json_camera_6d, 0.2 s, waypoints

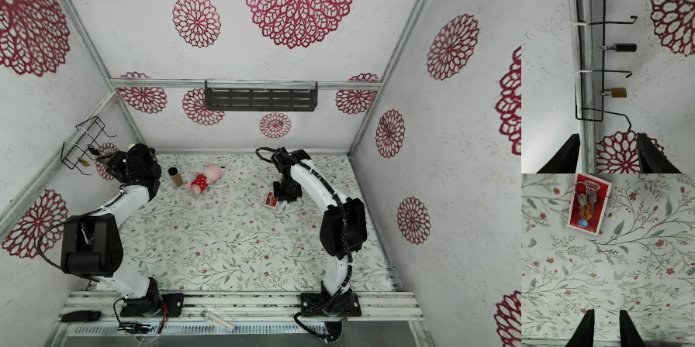R 95 108 851, -3 60 80, 100 1 3, 23. L -541 -30 755, -98 -14 11, -1 65 76, 53. Camera 878, 1 -65 -76
{"right": {"position": [0.095, 0.108, 0.851], "rotation": [-0.015, -0.798, 0.602, 0.999, 0.006, 0.033], "gripper": 0.023}, "left": {"position": [-0.541, -0.030, 0.755], "rotation": [0.176, -0.748, 0.639, -0.008, 0.649, 0.761], "gripper": 0.053}}

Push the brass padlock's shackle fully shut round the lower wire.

{"right": {"position": [0.095, 0.108, 0.851], "rotation": [-0.015, -0.798, 0.602, 0.999, 0.006, 0.033], "gripper": 0.022}, "left": {"position": [-0.537, -0.024, 0.756], "rotation": [0.186, -0.736, 0.651, 0.000, 0.662, 0.749], "gripper": 0.054}}
